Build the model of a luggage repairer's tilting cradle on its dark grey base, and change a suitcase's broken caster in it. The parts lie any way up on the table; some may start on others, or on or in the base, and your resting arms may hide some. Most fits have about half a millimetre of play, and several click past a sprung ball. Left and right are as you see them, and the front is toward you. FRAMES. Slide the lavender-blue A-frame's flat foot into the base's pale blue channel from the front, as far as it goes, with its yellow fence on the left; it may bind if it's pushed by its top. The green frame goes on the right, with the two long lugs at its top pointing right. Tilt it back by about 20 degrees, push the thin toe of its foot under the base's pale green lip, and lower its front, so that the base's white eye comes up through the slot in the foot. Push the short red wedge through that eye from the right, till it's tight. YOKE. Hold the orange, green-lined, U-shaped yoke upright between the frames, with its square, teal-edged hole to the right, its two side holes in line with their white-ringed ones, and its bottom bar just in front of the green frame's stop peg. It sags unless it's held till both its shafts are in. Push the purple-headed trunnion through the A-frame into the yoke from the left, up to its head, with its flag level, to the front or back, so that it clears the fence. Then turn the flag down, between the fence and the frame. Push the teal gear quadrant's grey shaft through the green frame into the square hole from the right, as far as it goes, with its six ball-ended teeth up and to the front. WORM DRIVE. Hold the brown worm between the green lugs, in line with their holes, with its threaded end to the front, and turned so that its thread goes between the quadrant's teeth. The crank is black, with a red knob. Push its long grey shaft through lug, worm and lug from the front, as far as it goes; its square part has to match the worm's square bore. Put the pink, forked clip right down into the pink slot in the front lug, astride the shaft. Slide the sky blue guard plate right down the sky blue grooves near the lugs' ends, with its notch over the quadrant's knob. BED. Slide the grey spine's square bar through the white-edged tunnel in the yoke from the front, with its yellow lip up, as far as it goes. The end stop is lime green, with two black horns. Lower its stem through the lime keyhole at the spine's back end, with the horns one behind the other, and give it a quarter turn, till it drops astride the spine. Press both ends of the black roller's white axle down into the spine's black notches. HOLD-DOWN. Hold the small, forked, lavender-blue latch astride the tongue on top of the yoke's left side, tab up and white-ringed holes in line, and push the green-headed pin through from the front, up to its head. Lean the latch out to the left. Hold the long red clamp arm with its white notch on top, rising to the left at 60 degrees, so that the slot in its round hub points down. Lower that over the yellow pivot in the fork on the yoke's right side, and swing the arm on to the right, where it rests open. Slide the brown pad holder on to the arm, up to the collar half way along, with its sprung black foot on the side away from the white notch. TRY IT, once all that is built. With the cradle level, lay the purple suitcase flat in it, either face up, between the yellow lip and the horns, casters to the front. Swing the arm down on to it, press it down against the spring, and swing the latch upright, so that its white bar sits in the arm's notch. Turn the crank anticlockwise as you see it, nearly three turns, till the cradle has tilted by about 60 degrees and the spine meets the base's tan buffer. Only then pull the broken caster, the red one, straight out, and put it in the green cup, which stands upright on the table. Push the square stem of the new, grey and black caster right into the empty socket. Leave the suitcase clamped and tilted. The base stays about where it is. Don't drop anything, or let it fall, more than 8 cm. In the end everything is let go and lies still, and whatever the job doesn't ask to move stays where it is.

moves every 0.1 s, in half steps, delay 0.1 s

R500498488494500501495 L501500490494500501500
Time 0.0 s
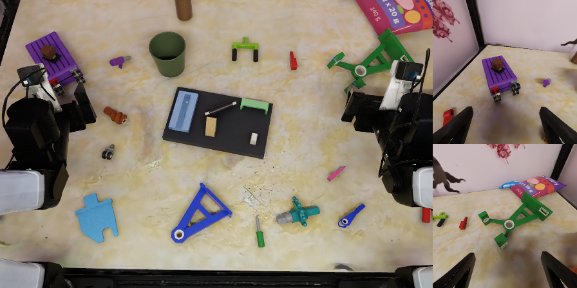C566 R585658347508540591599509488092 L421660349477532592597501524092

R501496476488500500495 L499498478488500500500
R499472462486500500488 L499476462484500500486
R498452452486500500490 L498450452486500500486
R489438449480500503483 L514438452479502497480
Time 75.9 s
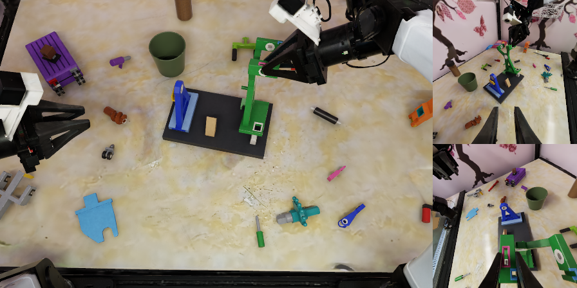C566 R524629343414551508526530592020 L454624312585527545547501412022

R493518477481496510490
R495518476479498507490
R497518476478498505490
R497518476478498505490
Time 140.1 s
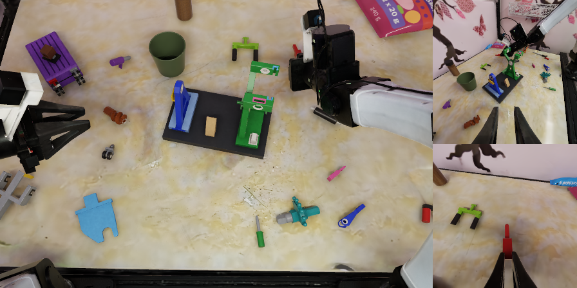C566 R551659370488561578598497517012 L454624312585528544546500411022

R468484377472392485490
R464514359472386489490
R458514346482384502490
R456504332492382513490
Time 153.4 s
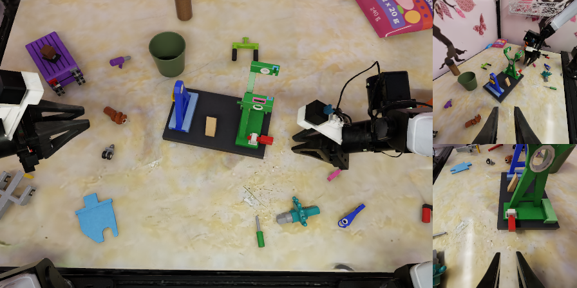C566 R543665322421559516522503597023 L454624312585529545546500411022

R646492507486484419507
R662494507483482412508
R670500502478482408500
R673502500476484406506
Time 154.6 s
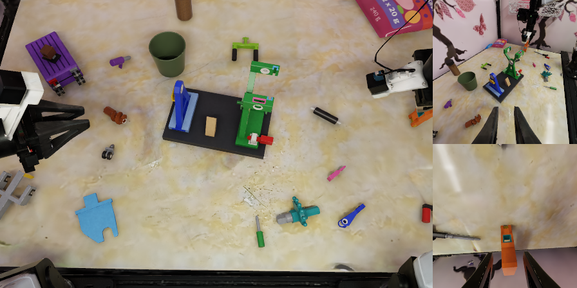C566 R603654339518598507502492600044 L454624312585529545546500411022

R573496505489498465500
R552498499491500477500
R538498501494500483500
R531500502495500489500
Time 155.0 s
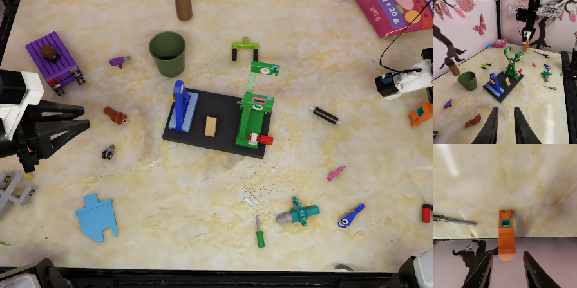C566 R610654340530595505500495600044 L454624312585529545546500411022

R527502503495500491500
R527502503495502491500
R525502503495502491500
R522502501495502493500
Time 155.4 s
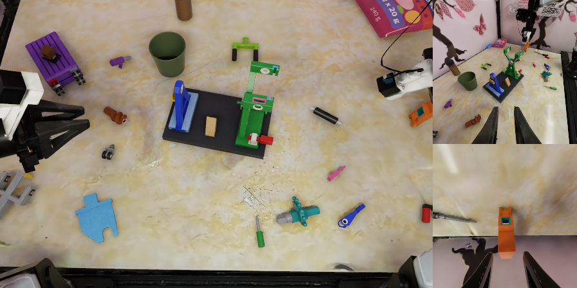C566 R611653340532595504499496600044 L454624312585529545546500411022

R514502498495500495500
R506500497
hold
hold
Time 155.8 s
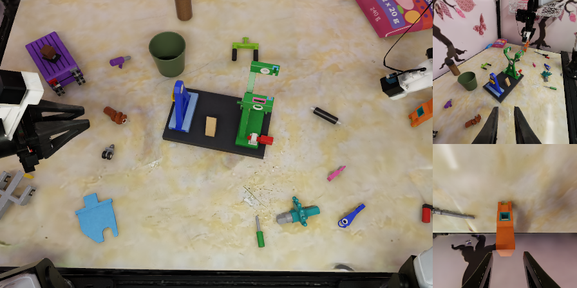C566 R614654340535594503500497600044 L454624312585529545546500411022

hold
hold
hold
hold
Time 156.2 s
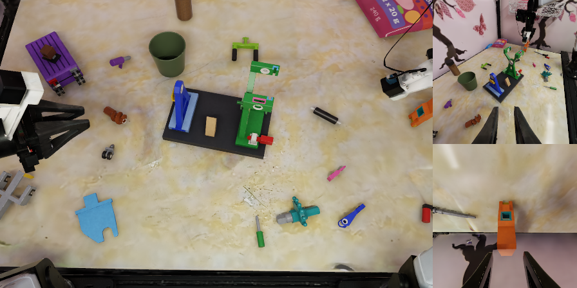C566 R614654340535594502500498600044 L454624312585529545546500411022

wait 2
R500506502
R502512502502498502500
R502518502
R502524500
R504526498
R506526497
R508526499
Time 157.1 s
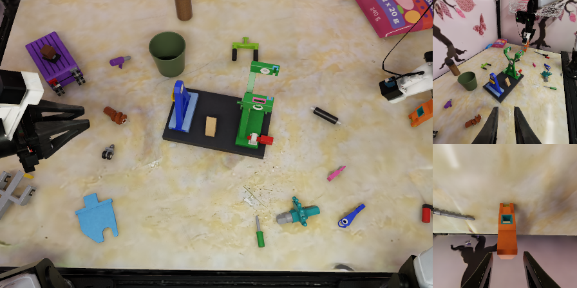C566 R614656340535594502498498600044 L454624312585529545546500411022

R508528497
R506528497
R506528497
R506528497
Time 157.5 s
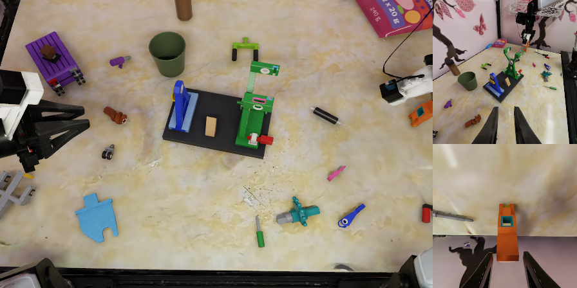C566 R615658340535593503498498600044 L454624312585529545546500411022

R505530495498500502500
R505526493
R503522496
R501516494
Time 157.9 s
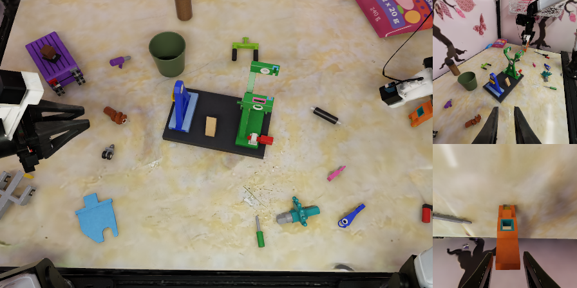C566 R616660340535593502498498600044 L454624312585529545546500411022

R499514496
R499514494
R499514494
R499512496
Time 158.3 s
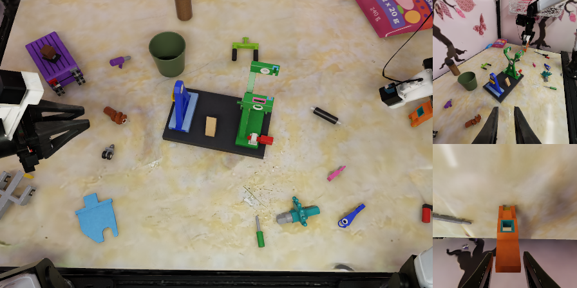C566 R616661340535594502498498600044 L454624312585529545546500411022

R500506498
hold
R500502500500500502460
R500500500500500502460
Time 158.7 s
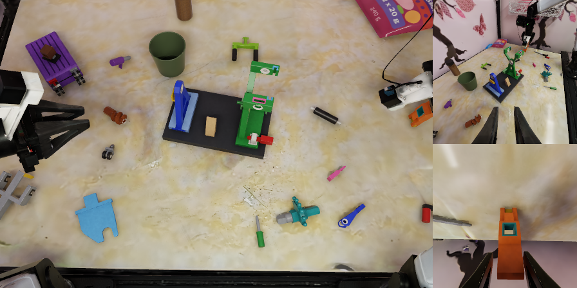C566 R616662339535594502498498600035 L454624312585529545546500411022

R500498500500500500473
R500498498500500500473
R500498498500500500473
R499480492496500501490
R496460486494500503490
R499440494498500500490
R501424506504500498490
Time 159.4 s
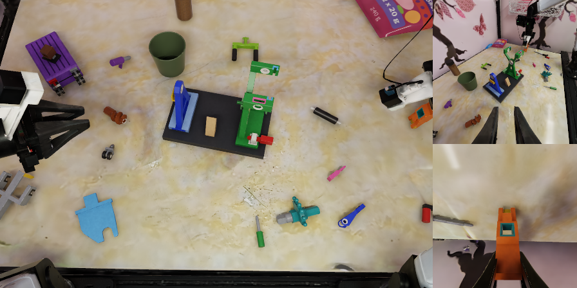C566 R615661339533594501498500600028 L454624312585529545546500411022

R503436510506500497490
R503452506505500495490
R502468498
R504472498
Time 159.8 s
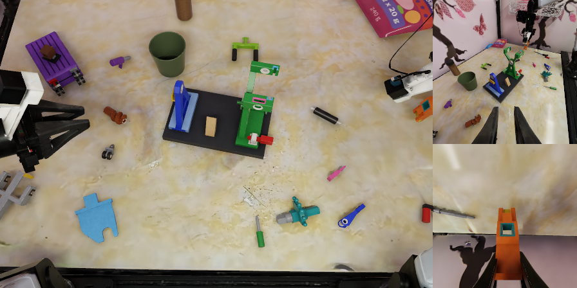C566 R615655340533594501498499600028 L454624312585529545546500411022

R504472501
R504472503503500496490
R504472503505500495490
R505476505505500495490
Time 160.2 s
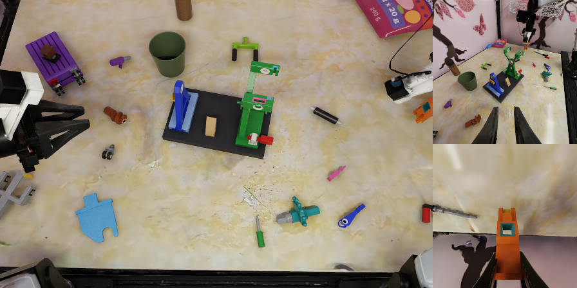C566 R615655339533595501498500600028 L454624312585529545546500411022

R504482501
R502488502
R502492502
R500496502
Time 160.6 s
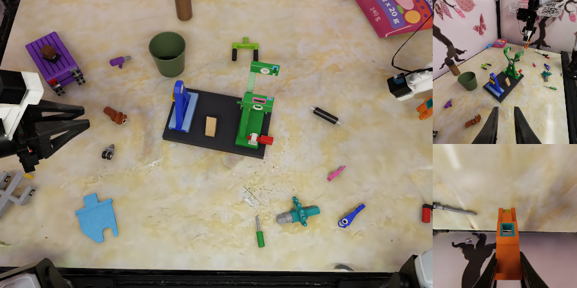C566 R616652339534594502499498600028 L454624312585529545546500411022

hold
hold
hold
R482498516509506505490 L498516518500496512500
R466494531517512510490 L496534535499490524500
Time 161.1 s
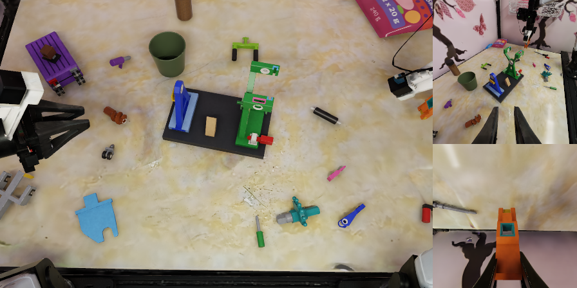C566 R616652339534594502499498600028 L454624312585529545546501411022

R438486552529520519490 L500550564503482536506
R412482568536524528490 L503562586506470544506
R387474581541528537490 L514544611515456540510
R372472587542530543490 L519516631527442535506
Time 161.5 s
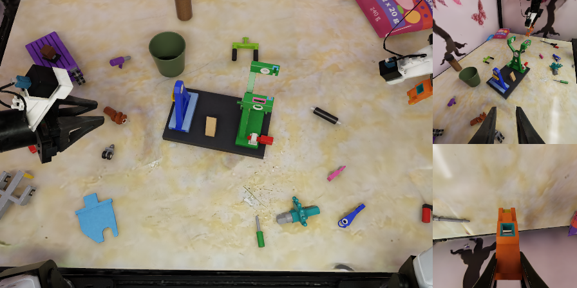C566 R609648346530595512507486599028 L458631319579541546547507412029

R364470584541530549490 L529468633540430513509
R357474579537530552490 L535428629551422491506
R354476573531530556490 L541394602554424463509
R352472571528528559490 L542364577557426442506
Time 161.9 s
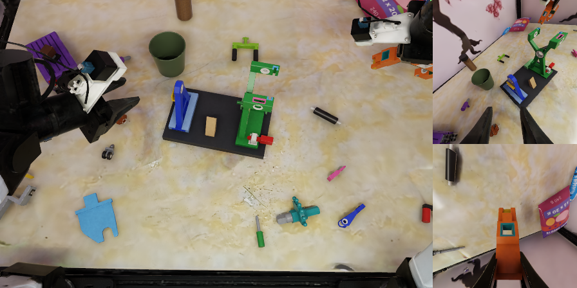C566 R590639357515594529522468592028 L469634332564541565562522425040

R349466566524526561490 L532354548552436431507
R346468558518522564490 L523356523547446425500
R343470548513520567490 L507374507537458431505
R338468543511518569490 L500392498532466437500
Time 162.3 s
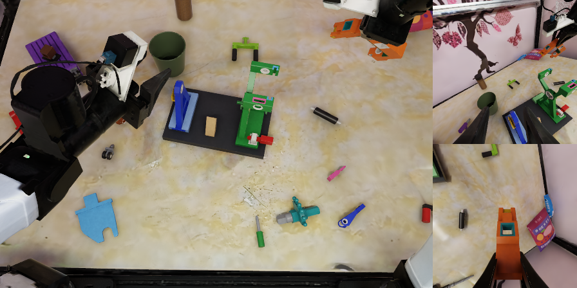C566 R570629364496591541540463584028 L481621337556514582580516443048

R334466540509516569490 L493416493524474451500
R330464540509514571490 L491436491519482461500
R327462536505510574490 L483456496513484474500
R324464531503508574490 L480466501510486481500
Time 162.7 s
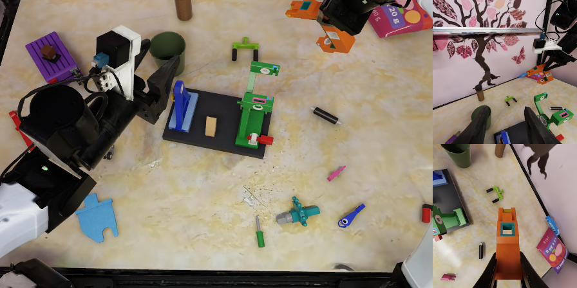C566 R548621365475585547555473579028 L484612336551497586586504449050

R325462518498504575490 L480470501508488487500
R324460509494502575490 L482474500509488489500
R326456494487498574490 L482476500509490491500
R329454486483494575490 L484476500509490491500
